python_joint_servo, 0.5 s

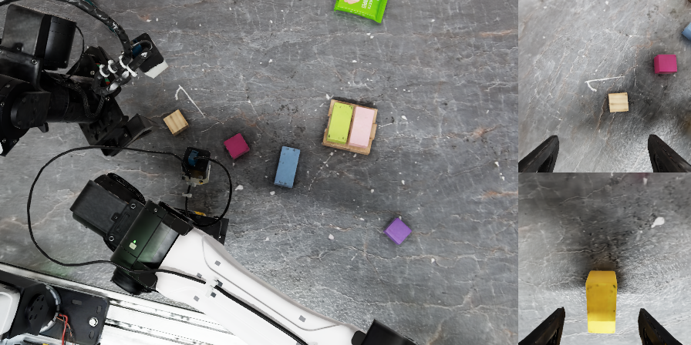R joints 72 127 102 -61 8 70, 159 111 46, 15 2 -99, 3 -100 -2, 68. L joints -4 82 51 -36 21 39, 315 224 92, 33 -38 -86, -73 -69 2, 80. Camera 141 0 755, 17 4 -98, 23 -97 0
right.servo_j([1.263, 2.215, 1.783, -1.072, 0.140, 1.222])
right.gripper.move(0.068)
left.servo_j([-0.072, 1.439, 0.887, -0.626, 0.359, 0.675])
left.gripper.move(0.080)

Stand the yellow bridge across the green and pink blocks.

right.servo_j([1.269, 2.233, 1.750, -1.032, 0.162, 1.230])
right.gripper.move(0.069)
left.servo_j([-0.074, 1.421, 0.870, -0.612, 0.330, 0.676])
left.gripper.move(0.081)
